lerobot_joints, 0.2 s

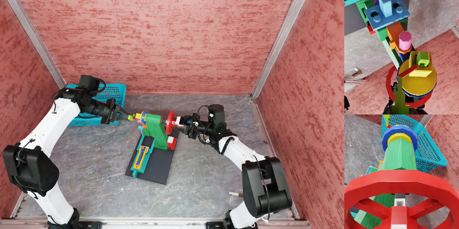R joints 12 90 53 13 -53 -49, 371 -89 212, 37 89 -26, 85 -21 49, 28. L joints -9 103 100 -62 46 -86, 376 115 248, 16 -76 -63, 87 -20 46, 16. Camera -123 -66 882, 63 -1 -78, 0 -100 1
{"right_j1.pos": 12.1, "right_j2.pos": 89.6, "right_j3.pos": 53.1, "right_j4.pos": 12.8, "right_j5.pos": -52.9, "right_j6.pos": -49.2, "right_grip.pos": 29, "left_j1.pos": -9.3, "left_j2.pos": 102.5, "left_j3.pos": 99.7, "left_j4.pos": -62.1, "left_j5.pos": 46.5, "left_j6.pos": -86.3, "left_grip.pos": 17}

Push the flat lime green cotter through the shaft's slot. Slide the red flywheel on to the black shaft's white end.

{"right_j1.pos": 12.5, "right_j2.pos": 90.7, "right_j3.pos": 53.3, "right_j4.pos": 14.8, "right_j5.pos": -53.4, "right_j6.pos": -49.0, "right_grip.pos": 23, "left_j1.pos": -9.1, "left_j2.pos": 101.6, "left_j3.pos": 99.9, "left_j4.pos": -60.6, "left_j5.pos": 46.8, "left_j6.pos": -85.5, "left_grip.pos": 11}
